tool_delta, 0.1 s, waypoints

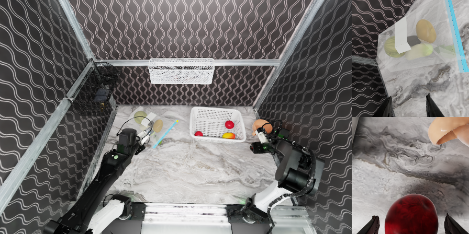R 499 836 439, -6 88 47, 99 1 11, 74. L -208 666 413, 1 59 81, 62 63 -47, 40. Camera 884, -1 77 64, 100 1 0

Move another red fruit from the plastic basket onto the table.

R534496433499502500510 L500500500499500498501
